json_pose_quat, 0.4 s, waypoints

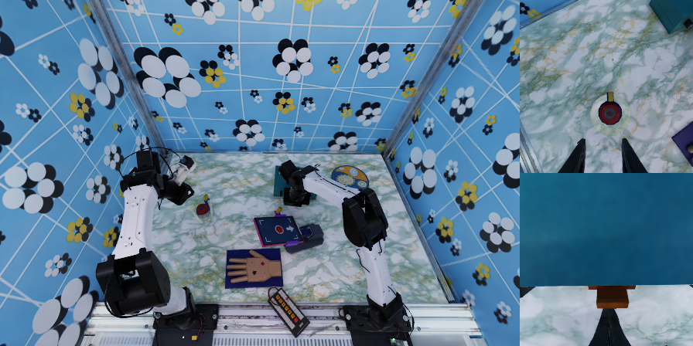R 412 -75 35, 19 -3 -98, -10 -99 1, 0. L 349 324 216, 50 -29 -81, -51 -86 -1, 33. Camera -119 67 883, 64 0 -77, 1 -100 0
{"right": {"position": [0.412, -0.075, 0.035], "rotation": [0.011, 0.994, -0.050, 0.096], "gripper": 0.000}, "left": {"position": [0.349, 0.324, 0.216], "rotation": [0.077, 0.918, -0.252, 0.296], "gripper": 0.033}}

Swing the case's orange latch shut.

{"right": {"position": [0.431, -0.078, 0.040], "rotation": [0.011, 0.994, -0.051, 0.098]}, "left": {"gripper": 0.034}}
